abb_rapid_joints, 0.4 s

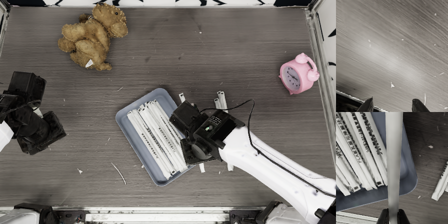R joints 46 88 64 -64 -1 32, 183 -115 100, 1 2 -100, 25 -97 -2, 8. L joints -5 79 61 -70 -1 -39, 216 282 121, -2 0 -100, 55 -84 -1, 40. Camera 52 -29 843, 32 0 -95, 0 -100 0
T_ROB_R: MoveAbsJ [46.1,87.7,63.5,-64.0,-0.7,31.6], vmax, fine, tool0;
T_ROB_R: g_MoveTo 7.5;
T_ROB_L: MoveAbsJ [-5.0,78.6,60.7,-70.4,-0.7,-38.5], vmax, fine, tool0;
T_ROB_L: g_MoveTo 39.8;

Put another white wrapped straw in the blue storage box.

T_ROB_R: MoveAbsJ [53.7,99.7,73.5,-64.0,-0.5,25.2], vmax, fine, tool0;
T_ROB_R: g_MoveTo 5.9;
T_ROB_L: g_MoveTo 40.2;
